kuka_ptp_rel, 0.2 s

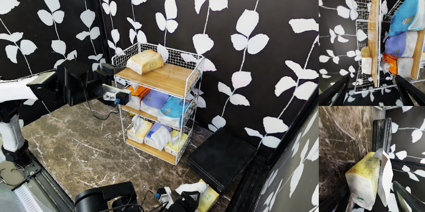R joints -26 94 12 58 -21 -98, 330 -410 59, 92 -9 -39, 38 -5 92, 88. L joints -62 108 121 -31 -56 73, 361 -50 435, 98 -6 -19, -19 -2 -98, 95. Camera 7 -513 800, 59 49 -64, 64 -77 0

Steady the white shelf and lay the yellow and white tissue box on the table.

R: PTP_REL {A1 0.00, A2 0.13, A3 0.12, A4 0.04, A5 0.00, A6 -0.02}
R: GRIP(89.0)
L: PTP_REL {A1 -0.01, A2 0.17, A3 0.27, A4 -0.41, A5 0.08, A6 -0.22}
L: GRIP(95.3)
